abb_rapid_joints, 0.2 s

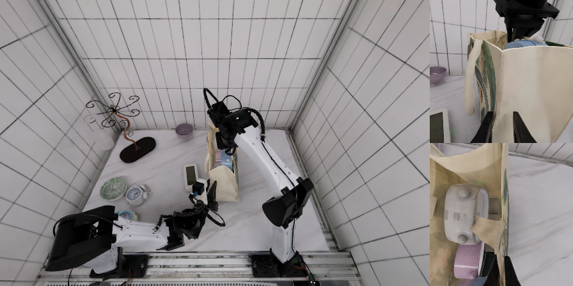R joints 32 113 127 -82 21 22, 399 -127 271, 50 -11 -86, 7 -98 17, 5. L joints -74 98 38 61 -52 -7, 245 -49 209, 93 -36 2, -36 -92 16, 20. Camera -54 -59 800, 65 0 -76, 0 -100 0
T_ROB_R: MoveAbsJ [32.0,112.5,127.5,-82.0,20.9,21.5], vmax, fine, tool0;
T_ROB_R: g_MoveTo 5.2;
T_ROB_L: MoveAbsJ [-73.6,97.5,38.3,61.3,-52.2,-6.8], vmax, fine, tool0;
T_ROB_L: g_MoveTo 20.1;

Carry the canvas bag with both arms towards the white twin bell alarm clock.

T_ROB_R: MoveAbsJ [31.1,107.9,116.4,-74.9,18.5,22.7], vmax, fine, tool0;
T_ROB_R: g_MoveTo 0.0;
T_ROB_L: MoveAbsJ [-74.3,98.7,37.3,62.5,-55.0,-4.7], vmax, fine, tool0;
T_ROB_L: g_MoveTo 0.0;
